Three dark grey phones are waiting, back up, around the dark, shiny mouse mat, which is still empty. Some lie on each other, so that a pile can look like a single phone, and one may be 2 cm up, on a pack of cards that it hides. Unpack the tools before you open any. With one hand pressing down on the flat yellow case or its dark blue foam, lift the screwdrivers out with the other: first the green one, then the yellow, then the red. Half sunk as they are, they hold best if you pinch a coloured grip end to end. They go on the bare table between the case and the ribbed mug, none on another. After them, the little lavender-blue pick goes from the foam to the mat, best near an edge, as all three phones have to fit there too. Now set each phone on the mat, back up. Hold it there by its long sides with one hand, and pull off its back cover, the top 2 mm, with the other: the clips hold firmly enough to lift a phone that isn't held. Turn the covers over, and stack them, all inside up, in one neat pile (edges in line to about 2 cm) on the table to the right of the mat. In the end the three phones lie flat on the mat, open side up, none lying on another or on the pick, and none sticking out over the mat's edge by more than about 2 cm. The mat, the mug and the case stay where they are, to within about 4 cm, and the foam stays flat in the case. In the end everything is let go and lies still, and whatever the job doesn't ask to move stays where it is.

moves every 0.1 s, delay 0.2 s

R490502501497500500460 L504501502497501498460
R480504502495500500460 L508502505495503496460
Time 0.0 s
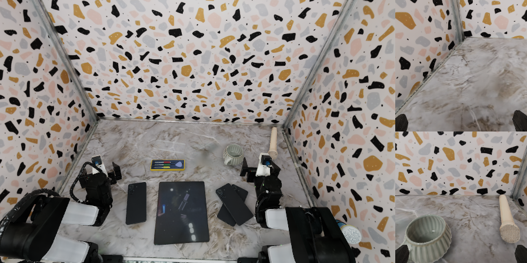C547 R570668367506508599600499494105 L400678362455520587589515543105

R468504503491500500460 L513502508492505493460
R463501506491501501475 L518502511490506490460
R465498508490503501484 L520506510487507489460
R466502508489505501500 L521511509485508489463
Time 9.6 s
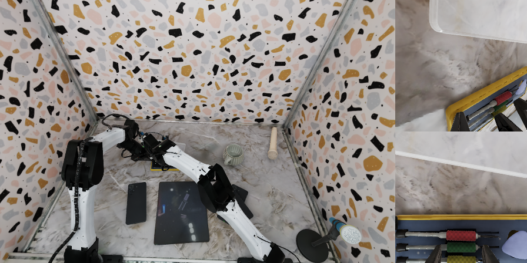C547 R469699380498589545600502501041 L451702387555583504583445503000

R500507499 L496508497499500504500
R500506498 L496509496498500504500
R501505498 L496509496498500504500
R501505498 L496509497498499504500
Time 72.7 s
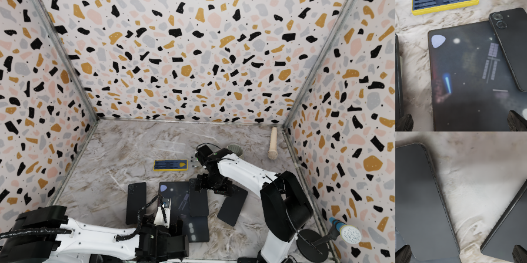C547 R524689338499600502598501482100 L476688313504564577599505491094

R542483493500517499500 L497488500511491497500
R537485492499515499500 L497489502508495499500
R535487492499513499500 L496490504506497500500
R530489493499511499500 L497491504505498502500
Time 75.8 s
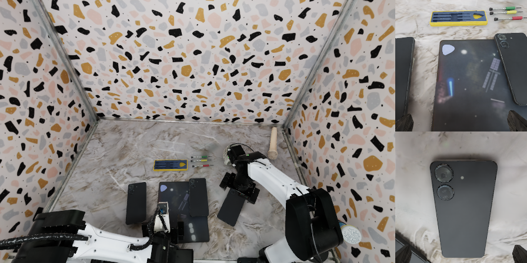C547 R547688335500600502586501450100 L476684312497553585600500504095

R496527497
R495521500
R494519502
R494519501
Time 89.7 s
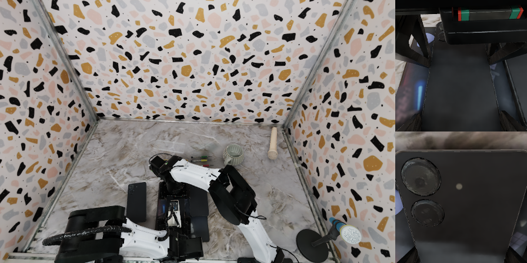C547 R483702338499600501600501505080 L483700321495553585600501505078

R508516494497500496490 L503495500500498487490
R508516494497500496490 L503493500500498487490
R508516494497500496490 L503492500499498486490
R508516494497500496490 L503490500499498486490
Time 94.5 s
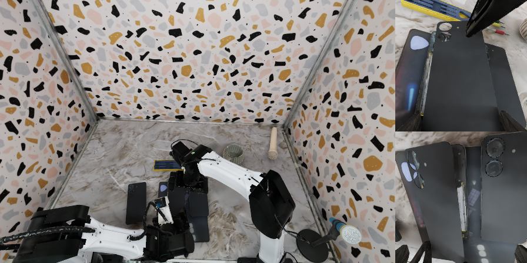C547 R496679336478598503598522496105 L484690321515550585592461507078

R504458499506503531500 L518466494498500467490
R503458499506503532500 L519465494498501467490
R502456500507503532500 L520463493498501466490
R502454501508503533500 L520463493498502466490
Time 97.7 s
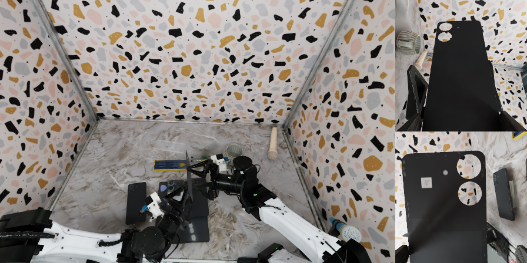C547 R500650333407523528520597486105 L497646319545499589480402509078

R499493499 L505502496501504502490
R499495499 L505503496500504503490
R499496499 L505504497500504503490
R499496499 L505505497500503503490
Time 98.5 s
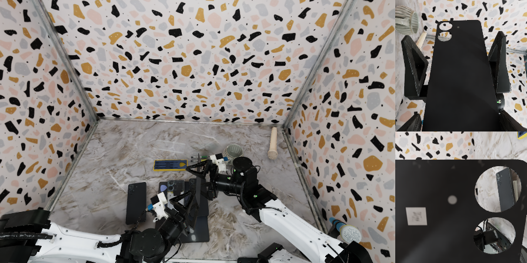C547 R499648332407522528519597488105 L504644313559498581482402511078

R501498502 L483505514499488500490
R501498501 L484505512499489500490
R501498501 L487504509499491500490
R501498501 L490504506499493500490
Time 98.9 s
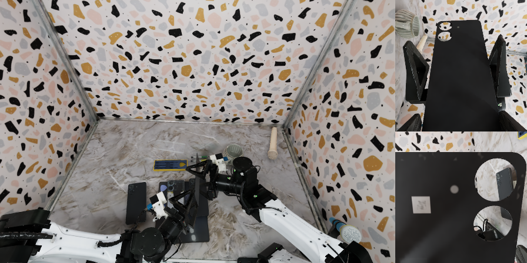C547 R499648332406522528519597489105 L502645315556499583483402510078

L493504504499495500490
L496504502
L498503501
hold
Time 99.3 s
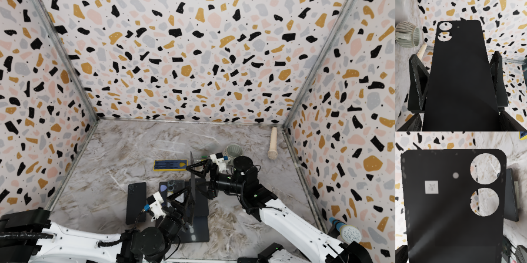C547 R499648333406521528519598489105 L500645317550499587482402509078

hold
hold
hold
R500501500499500500466
R500501500499500500466
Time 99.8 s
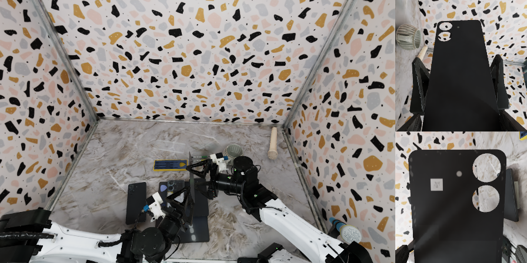C547 R499648333406521528519598489105 L499645317549499587482402510078

R500501500499500500482
R500502500499500500492
R500502500499500500492
R500502500499500500492
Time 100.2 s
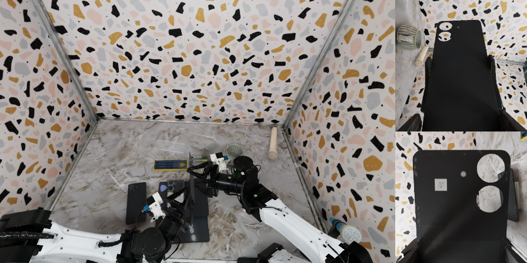C547 R499647333406521528519598490079 L499646317549500587482402510078

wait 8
L500499499500501500518
L500499499500501500518
L500499500500500499513
hold
hold
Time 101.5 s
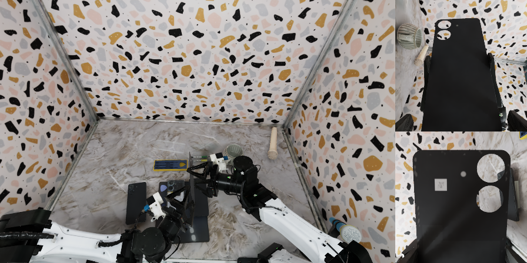C547 R499648333406521528519598488079 L500646317550500587483402510094

hold
L489501500500500500500
L478504499
R504505500501500496490 L473509502498503505500
R508510500502499492490 L474512504496506510500
R515519500503499484490 L485518507493510516500
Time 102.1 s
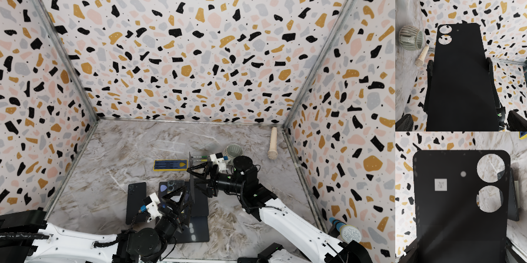C547 R499648333406521528519597488079 L496647317550500586483402510094

R520524500504498479490 L494527507490513522500
R522525500505497475490 L501535506488515527500
R525528500506497473490 L504535505487517529500
R526533499505498471490 L505529503487518527500
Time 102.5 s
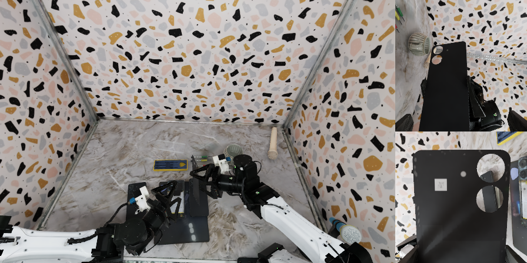C547 R504654334410534528532594489079 L488648321554509583494401515094

R528538499504498469490 L503527503487518526500
R529540499503498468490 L502526501487519526500
R530538500503498468490 L501525501488519526500
R531536501504498468490 L501526501488519526500
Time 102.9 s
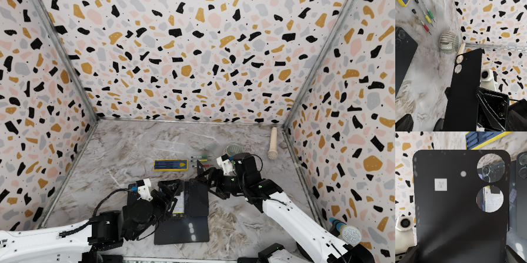C547 R511662334421554528555583494079 L488655325560533573520406527094

R531535501504498469490 L501527500488519527500
R531534501504498469490 L500527500488519526500
R531533502504498469490 L499524500488519526500
R531532502504498469490 L497523501488519525500
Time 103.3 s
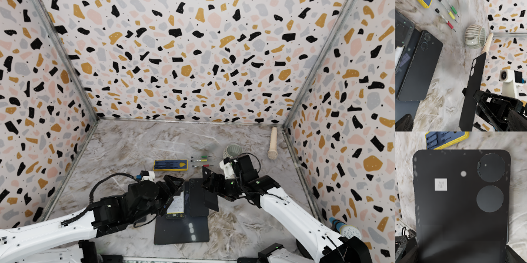C547 R518672334437572529574567497079 L487661328559552561542415532094

R531532501504497468490 L496523502488518525500
R532532501504498468490 L494523501488518525500
R533534500503498468490 L493523501488518525500
R534536498503499468490 L492523501488518525500
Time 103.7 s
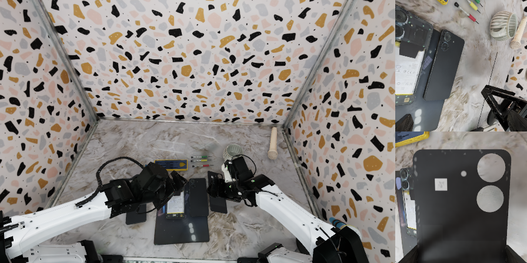C547 R526682335461586531591541501079 L487667332552574544567433533094

R535537497502499468490 L491523501488518526500
R528536498502499475490 L489523501488517526500
R521533501503500481490 L488523501487517526500
R514529502503500488490 L486523501487517526500
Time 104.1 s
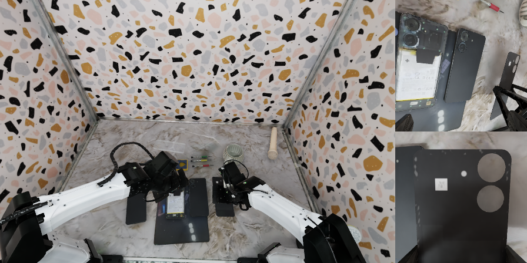C547 R534692335485593532599515504079 L487672336539587529584454527094

R508525502502500492490 L484523500487516527500
R505518503502500495490 L483523499487516527500
R503513502502500496490 L481522499487515527500
R503508500502500496490 L481522498489512523500
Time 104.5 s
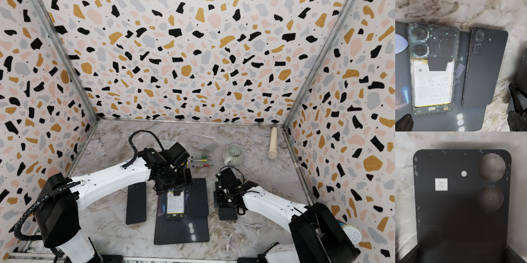C547 R537701334494594533600505505079 L487678339523596515595475517094

R504505499501500496490 L480521496492508518500
R504505497500500496490 L481518493494505514500
R505505496499500496490 L484514494495504511500
R506505496499500496490 L486513495496502510500
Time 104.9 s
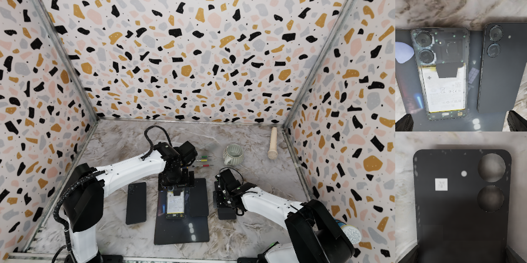C547 R537702336494593535600505505079 L486684341509599506599490507094

R506506495498500496490 L487514496496501509500
R505505495498500496490 L488515496496501508500
R503503496499500497490 L488516496497501508500
R503502497 L488516496497500507500
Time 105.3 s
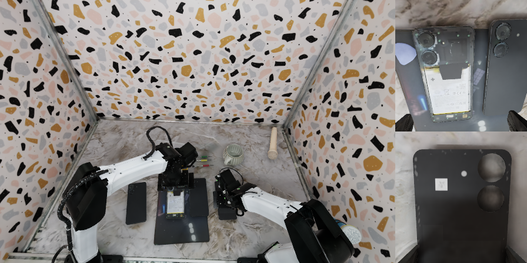C547 R537703336495593535600504505079 L486685340507600505600493505094

R503501497 L488514495497500507500
R502501498 L488512495497500507500
L489511496497500507500
L489510495497500507500
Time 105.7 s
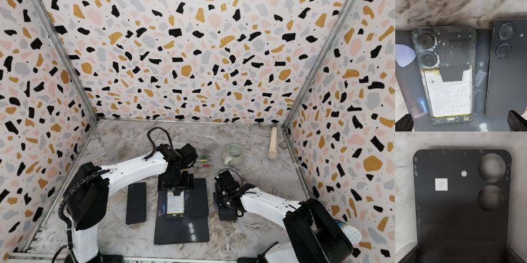C547 R538703335497594535600501505079 L486687341507600505600493505094

L488510495497500507500
L489509495497500507500
L491506495497500506500
L494503497498500504500
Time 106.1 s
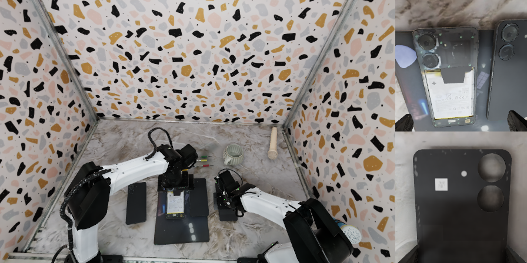C547 R538703335497594535600501505079 L485688340504600504600495505094

L497500498
L499498500
L501498500
L501498501
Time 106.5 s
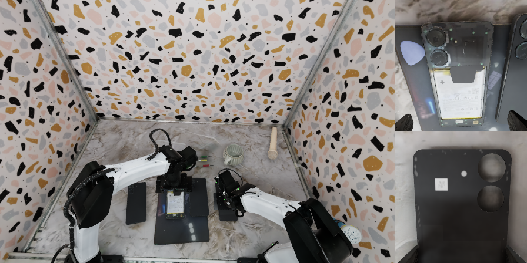C547 R538703335497594534600501505079 L482690339500600502600500505094

L502498501
L502498501
L502498501
L502498501
L502498501
L502498501
L501498501
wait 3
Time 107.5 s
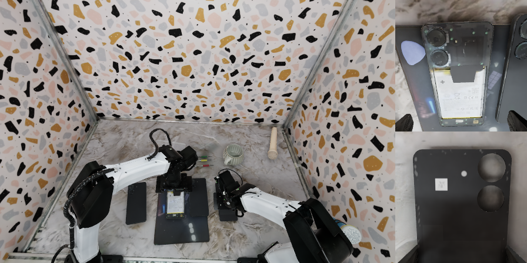C547 R538703335497594534600501505079 L483690339500600502600500505094

R500499500500500500523 L501505500
R500499500500500500523 L501510499
R500496500500500500516 L501522499
R500492500 L500533497499499500500
R500482500498500500500 L500537496
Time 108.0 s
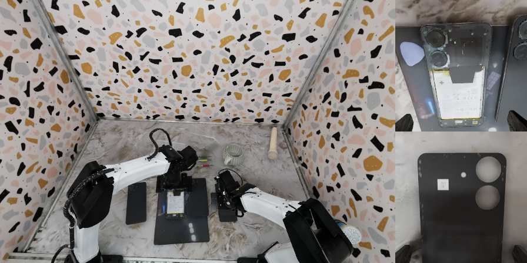C547 R538704335497594534600501505100 L483690340500600503600500505094

R499472501496500500500 L501535498
R498465503494500500500 L503526499
R498468500491500500500 L503518499
R502476494489499499500 L503513499
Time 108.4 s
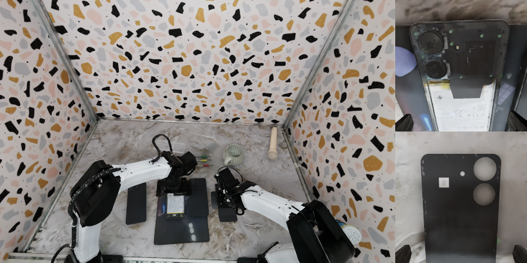C547 R538699335498595532600500505100 L482699339499600502600501505094

R504483491488499499500 L501512497
R504489490489499499500 L499512496
R503494492491499499500 L498512495
R502494494492498499500 L498512495
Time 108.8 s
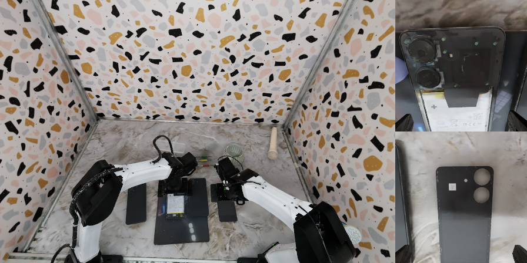C547 R537690336498596527600501504100 L483700340501600503600499505094

R501493495493498499500 L498511495
R500491498493499500500 L498511494
R500490498493499500500 L498509495
R501492498494499500500 L500505497
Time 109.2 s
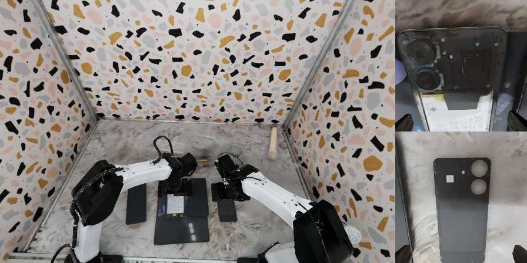C547 R538688335499598521600500504100 L483701340500600503600499505094

R501495497495498500500 L501501499
R501498497496498500500 L502500499
R500499498497499500500
hold
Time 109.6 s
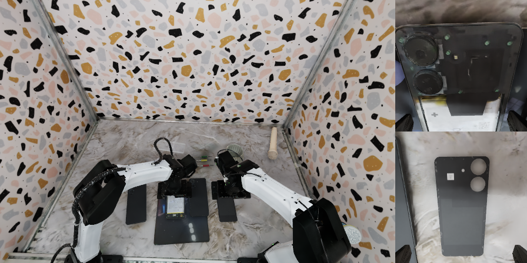C547 R538686334500599517600500504100 L482703339500600502600500505094

R499498500
R499498501
hold
hold
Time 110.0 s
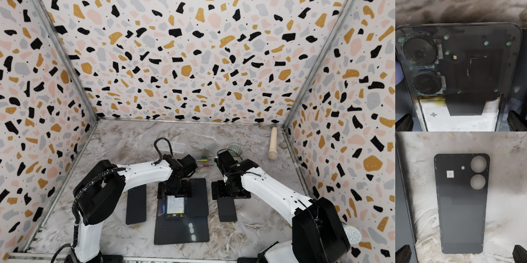C547 R538686334500599516600500504100 L482703339500600502600500506094

hold
hold
hold
hold
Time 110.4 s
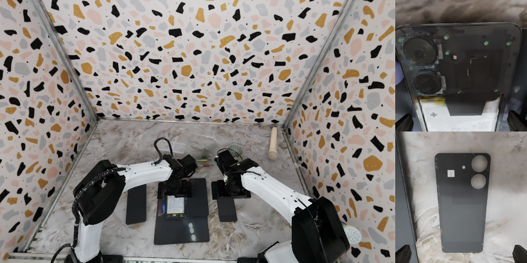C547 R538686334499599515600500505100 L482703339500600502600500506094

L499500500500500500466
L500500500500500500466
L500500499500500500481
L500500500500500500481
L500500500500500500481
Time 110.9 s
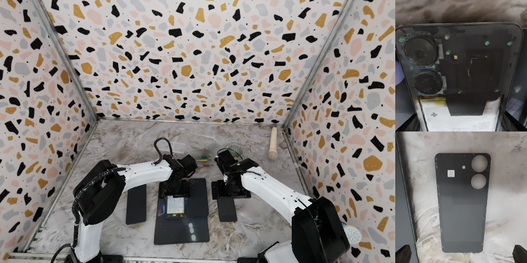C547 R538686334499599515600500505100 L482703339500600502600500506080

L500498500
L500495500
L500490500
L500485500
L500478499
L500471499501501500490
L503470496502507499490
L506471493502513497490
L508473488503520496490
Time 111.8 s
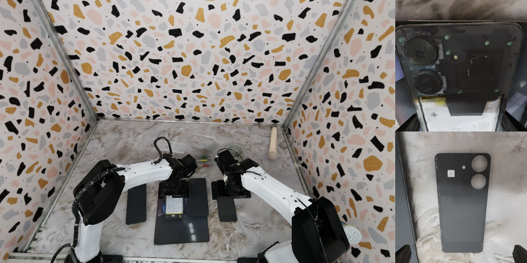C547 R538686334499599515600500505100 L481702338497600499600503506080

L509475486503525496490
L508478484503528496490
L507482482503529497490
L506484482502530497490
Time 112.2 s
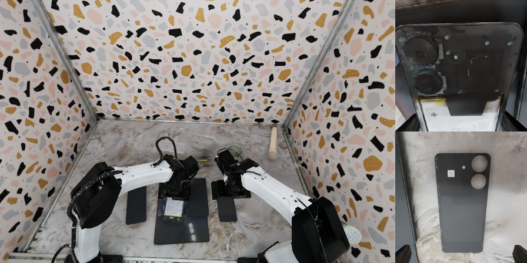C547 R538686334499599515600500505100 L483699334498600500599502489080

L507484483503530497490
L508483484503530496490
L509483484503531495490
L510483484503531495490
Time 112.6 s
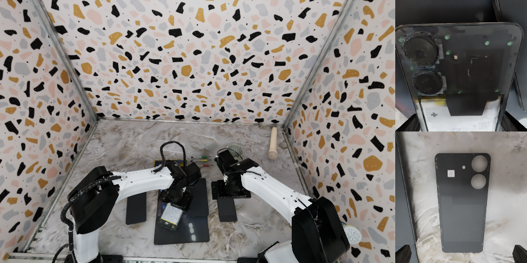C547 R538686334499599515600500505100 L484699327497600499593503463080

L510484485503531495490
L511484485503530495490
L510485485503530494490
L511484485503530494490
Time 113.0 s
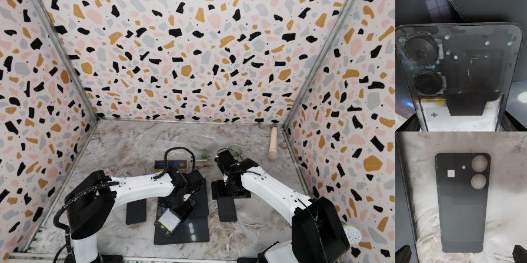C547 R538686334499599515600500505100 L485698321496600499578502438080

L511484485503530494490
L512484485503531494490
L511485484502531494490
R489499503499500500500 L511485484502531494490
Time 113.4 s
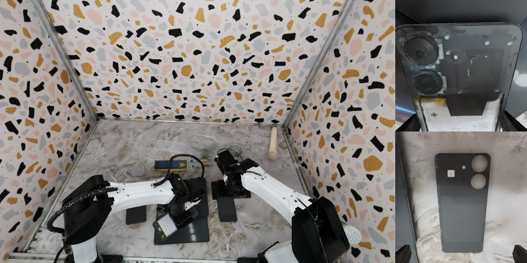C547 R538686334499599515600500505100 L487698315497600499558501419080

R478498505497500500500 L511485484502530494490
R466496507495500500500 L511485486502527494490
R459496504494500500500 L511485488502524494490
R457497501492500500500 L510486490502522494490
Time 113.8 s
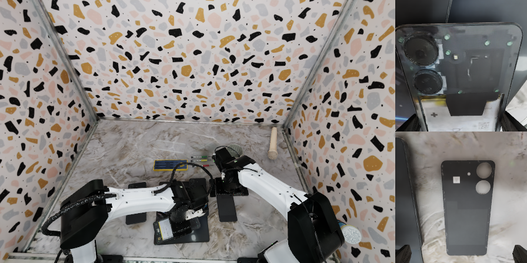C547 R534685337499599514600500505100 L488698309496600499533500406080

R471499496493501499500 L509486494502516494490
R473500495492502499500 L508490495502513494490
R474500494492502499500 L508492497502510494490
R471499496492501499500 L508494497502509494490
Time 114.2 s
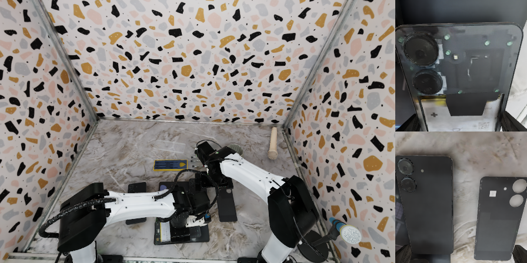C547 R521684341498599511600501506100 L489698305496600499516499401080

R473500495492501499500 L509493498502508494490
R484500491493501498500 L510491500502506493490
R490505490493501498500 L509493501502505494490
R493509489494501498500 L509494502502504494490
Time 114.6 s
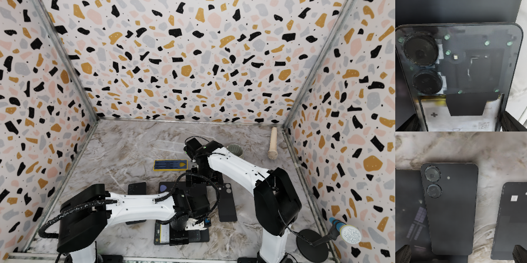C547 R512683344498600507600501506100 L489700304496600499509499400080

R493511490495500498500 L508495501502503494490
R493511491495500499500 L508495501501503495490
R493507492496500500500 L508494501501503495490
R494507494 L509492502501503495490
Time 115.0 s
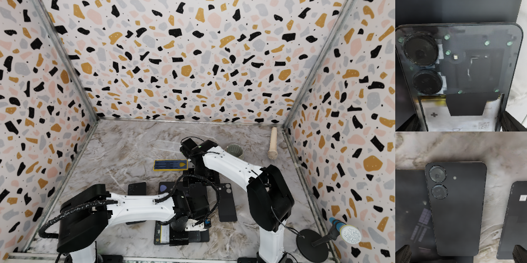C547 R510685344500600504600500505100 L489701304497600499508499400080

R495508494 L509492502501502495490
R495510494 L508492501501502495490
R496510493 L507492501501502496490
R497509492 L507492501501502496490
